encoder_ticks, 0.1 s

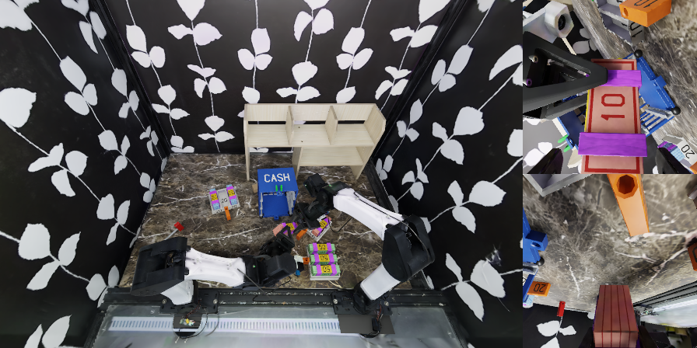R joints 28 94 69 -56 -33 97, 240 -75 117, -14 55 -82, -93 -37 -9, 31. L joints -82 87 40 11 -57 87, 195 -18 141, 90 -30 -33, -12 54 -83, 74. Camera -134 55 883, 64 0 -77, 1 -100 1
2371,3116,2832,1409,1670,3146,31,1118,3033,2503,2172,1395,3043,74

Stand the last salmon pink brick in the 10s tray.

2333,3143,2885,1330,1732,3017,16,1055,2988,2511,2045,1340,2961,74
